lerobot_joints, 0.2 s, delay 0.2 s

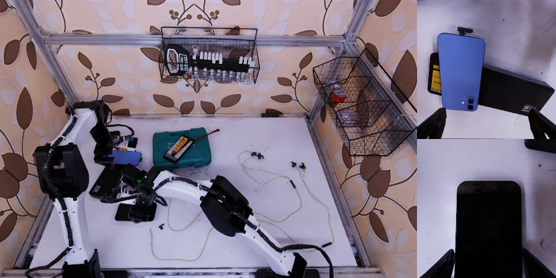R joints 62 142 118 -47 -12 -22, 231 203 36, -3 39 -92, 100 -6 -6, 71. L joints 4 126 114 -79 5 91, 425 320 108, -2 -7 -100, -100 -4 2, 92. Camera -145 -45 895, 64 -1 -77, -1 -100 1
{"right_j1.pos": 61.7, "right_j2.pos": 141.7, "right_j3.pos": 118.3, "right_j4.pos": -47.2, "right_j5.pos": -12.1, "right_j6.pos": -21.6, "right_grip.pos": 77, "left_j1.pos": 3.8, "left_j2.pos": 126.4, "left_j3.pos": 113.9, "left_j4.pos": -79.2, "left_j5.pos": 4.7, "left_j6.pos": 91.5, "left_grip.pos": 99}

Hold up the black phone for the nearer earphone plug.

{"right_j1.pos": 59.4, "right_j2.pos": 131.0, "right_j3.pos": 111.5, "right_j4.pos": -45.6, "right_j5.pos": -15.1, "right_j6.pos": -13.4, "right_grip.pos": 54, "left_j1.pos": 3.8, "left_j2.pos": 126.4, "left_j3.pos": 113.9, "left_j4.pos": -79.2, "left_j5.pos": 4.7, "left_j6.pos": 91.5, "left_grip.pos": 100}
